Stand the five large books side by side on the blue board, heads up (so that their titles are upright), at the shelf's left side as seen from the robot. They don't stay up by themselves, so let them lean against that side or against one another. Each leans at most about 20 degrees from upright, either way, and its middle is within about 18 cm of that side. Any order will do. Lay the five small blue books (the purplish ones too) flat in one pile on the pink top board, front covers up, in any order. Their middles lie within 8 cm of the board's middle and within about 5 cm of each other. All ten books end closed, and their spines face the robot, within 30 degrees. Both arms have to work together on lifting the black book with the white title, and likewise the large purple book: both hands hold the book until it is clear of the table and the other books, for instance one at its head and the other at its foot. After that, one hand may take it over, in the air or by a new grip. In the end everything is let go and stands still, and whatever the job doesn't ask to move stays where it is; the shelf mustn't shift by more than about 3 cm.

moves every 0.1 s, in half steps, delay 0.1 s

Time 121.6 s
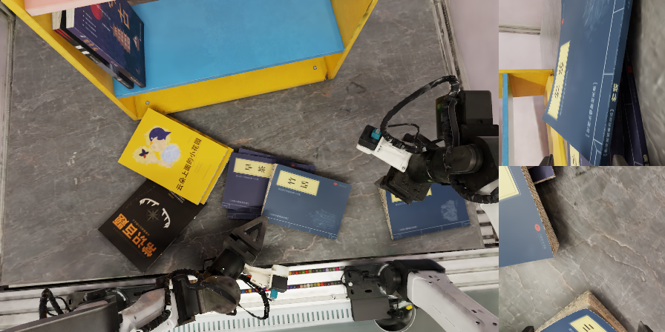C580 R569660274479597511550500586066 L509674249560533572487594468038

L468550484493502526500
L469556490493500528500
L474554493493500526500
L476556492495502525500
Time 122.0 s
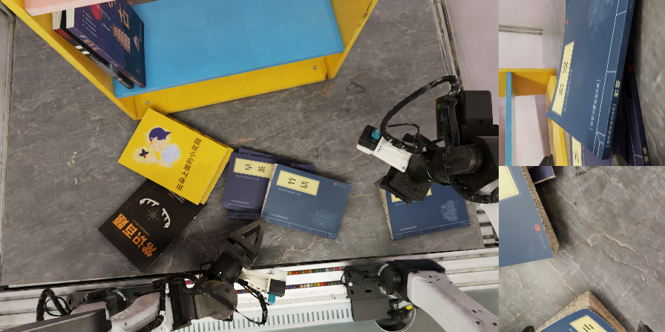C580 R569660274479597511550500586066 L508674248560533573488594468038

L478554492495502525500
L478554492495502525500
L480552494495502525500
L482546493494502522500
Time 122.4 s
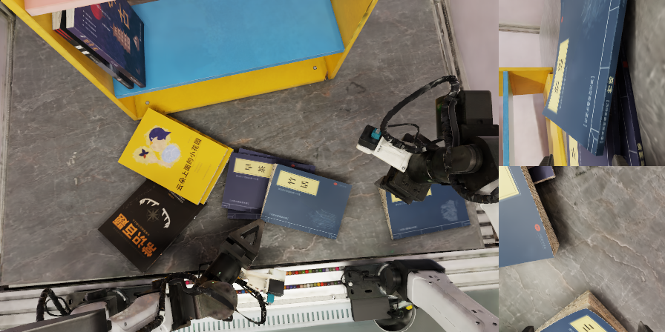C580 R569660274479597511550500586066 L507676248559536572484593467038

L487536494495502517500
L491522496498502511500
L498510498
hold
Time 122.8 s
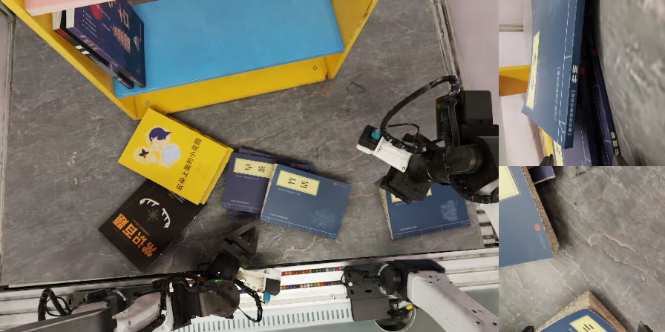C580 R569660274479597511550500586066 L504680247556541572477591465038

L504498499
L504496499
L504496499
L504496499
L504496499
L502496500
L502496500
L502496500
L502496502
L494472491
L488446482
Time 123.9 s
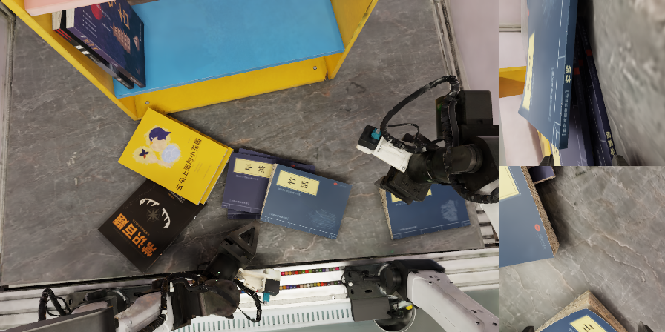C580 R569660274479597511550500586066 L504681247556542571476591465038

R496512489500496500500 L470444502492490500500
R491526477498490502500 L448464528481476508500
R490536467500486502500 L429498553471466518514
R488532468503484504500 L422508560466462523514
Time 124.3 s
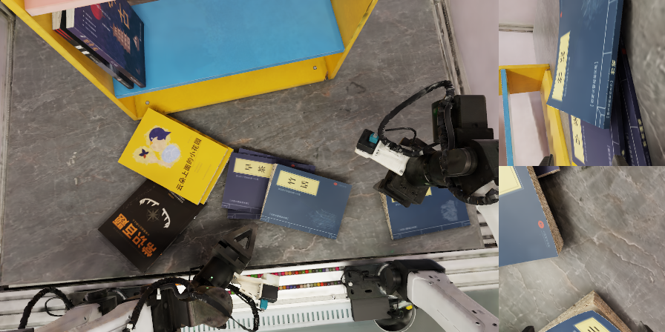C580 R569664271479598508549503587066 L501670249554543572481590460045

R484526472507482505500 L417506555461464522519
R483524477509480504500 L413504547459466520512
R483516485509482506500 L430506530466474515507
R483514487507484507500 L429504524466474515512
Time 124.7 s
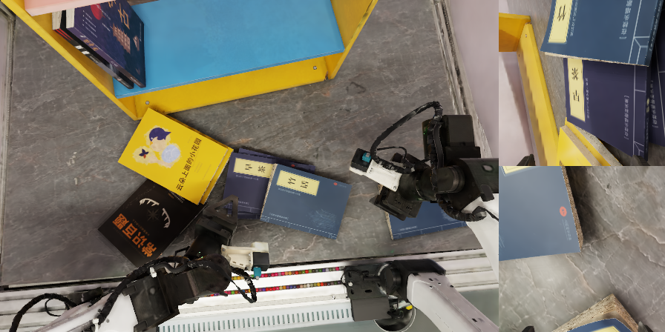C580 R569669265479598507543503590066 L490668259537557573485581444063

R481514487507484507500 L425500525464472515512
R483512487507486507500 L434492525470474512506
R481512485508484509505 L431482524471472508511
R481512487508484509505 L424484519467472508511
